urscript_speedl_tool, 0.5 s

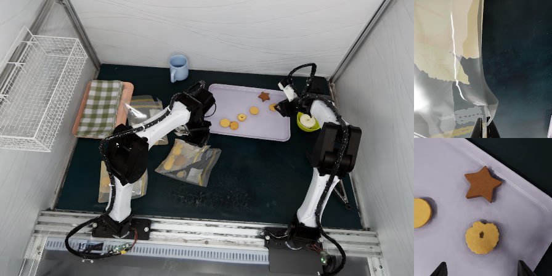R 343 892 634, -34 77 53, 85 1 53, 57. L 4 867 431, 26 96 -10, 42 -2 91, 3. Camera 961, 2 88 47, 100 -2 0

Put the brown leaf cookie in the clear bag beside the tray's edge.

speedl(in_tool([0.000, 0.000, 0.000, 0.00, 0.00, 0.00]), a=5) # right
rq_move(101) # right
speedl(in_tool([-0.044, -0.051, 0.073, 0.02, 0.32, 0.18]), a=5) # left
rq_move(255) # left
